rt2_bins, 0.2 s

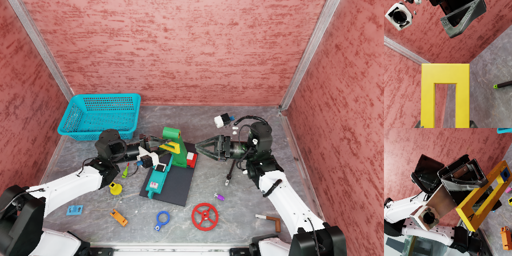R 260 -96 313, 10 99 -4, 41 -8 -91, 58. L 298 11 266, 23 -97 -3, -57 -11 -82, 32. Camera -123 -66 882, 63 -1 -78, 0 -100 1

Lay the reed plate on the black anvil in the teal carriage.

0 134 116 138 129 151 114 99 140 115 138 125 102 117 183
